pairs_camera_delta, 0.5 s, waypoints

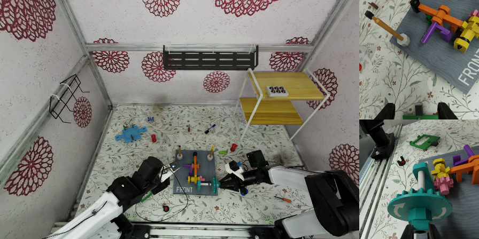R 188 286 738, -92 31 22, 2 -54 84, 18. L -67 231 714, 35 6 93, 51 82 -25, 44. Camera 833, -1 -65 -76

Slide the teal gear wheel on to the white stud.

R: position x=-2 y=+0 z=+2 rotation rx=+0.0 ry=+1.3 rz=-0.3 grip=-18 | L: position x=+0 y=+0 z=+0 grip=-1
